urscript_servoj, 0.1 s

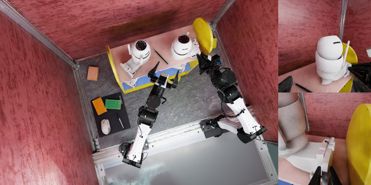R joints 15 75 80 -9 -1 1, 412 -186 449, 96 26 -8, 27 -96 2, 11. L joints -35 87 99 -4 5 -3, 374 17 536, 75 -65 13, -66 -75 4, 91. Camera 186 209 1328, 14 -4 -99, -29 -96 0
servoj([0.2699, 1.3008, 1.3927, -0.1611, -0.0101, 0.0095]) # right
rq_move(223) # right
servoj([-0.6157, 1.5114, 1.7229, -0.0695, 0.0876, -0.0592]) # left
rq_move(2) # left

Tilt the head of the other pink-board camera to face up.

servoj([0.1907, 1.2692, 1.4030, -0.1429, -0.2694, 0.0129]) # right
rq_move(255) # right
servoj([-0.5355, 1.5691, 1.7408, 0.0837, 0.4028, -0.1432]) # left
